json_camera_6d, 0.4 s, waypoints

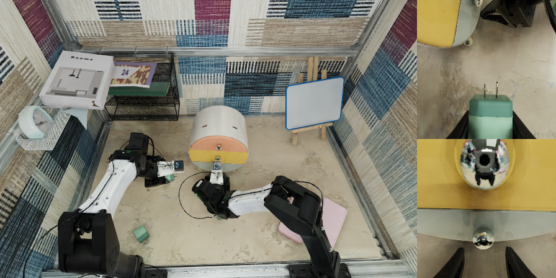R 37 150 956, 8 -46 88, 100 4 -7, 49. L -157 137 857, 40 31 86, 12 91 -39, 41. Camera 885, 0 -63 -77
{"right": {"position": [0.037, 0.150, 0.956], "rotation": [0.004, -0.886, -0.463, 0.997, 0.040, -0.068], "gripper": 0.049}, "left": {"position": [-0.157, 0.137, 0.857], "rotation": [0.910, -0.253, -0.327, 0.115, 0.915, -0.387], "gripper": 0.041}}

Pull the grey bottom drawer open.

{"right": {"position": [0.036, 0.136, 0.961], "rotation": [0.015, -0.882, -0.470, 0.996, 0.052, -0.066], "gripper": 0.049}, "left": {"position": [-0.157, 0.137, 0.857], "rotation": [0.910, -0.253, -0.327, 0.115, 0.915, -0.387], "gripper": 0.030}}
